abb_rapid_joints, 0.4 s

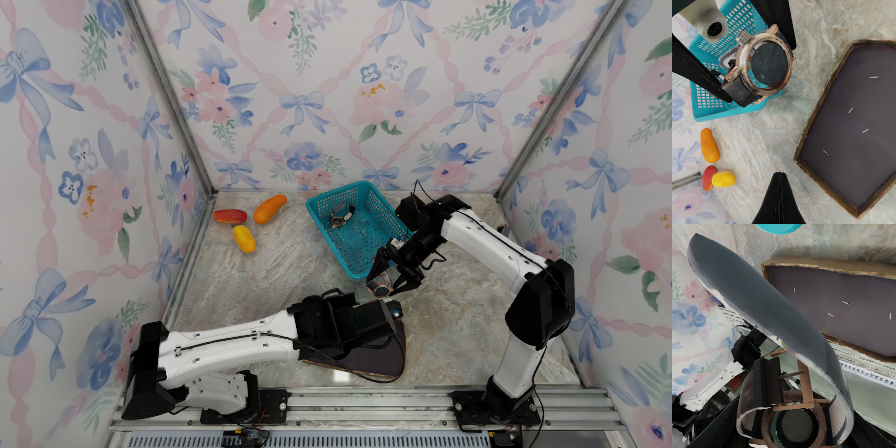R joints 31 107 98 -82 -46 39, 233 -22 207, -39 62 -68, -28 -79 -55, 67. L joints -75 72 65 -57 -36 14, 168 58 216, 66 -20 -73, -75 -25 -61, 0. Camera -125 106 871, 63 -2 -77, 0 -100 2
T_ROB_R: MoveAbsJ [30.7,106.8,97.9,-82.5,-46.4,38.9], vmax, fine, tool0;
T_ROB_R: g_MoveTo 66.8;
T_ROB_L: MoveAbsJ [-74.8,71.9,65.2,-56.9,-35.7,13.6], vmax, fine, tool0;
T_ROB_L: g_MoveTo 0.4;

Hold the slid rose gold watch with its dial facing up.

T_ROB_R: MoveAbsJ [34.1,110.8,100.2,-76.9,-57.3,53.4], vmax, fine, tool0;
T_ROB_R: g_MoveTo 61.6;
T_ROB_L: MoveAbsJ [-73.7,70.0,65.7,-51.5,-38.2,17.2], vmax, fine, tool0;
T_ROB_L: g_MoveTo 0.1;
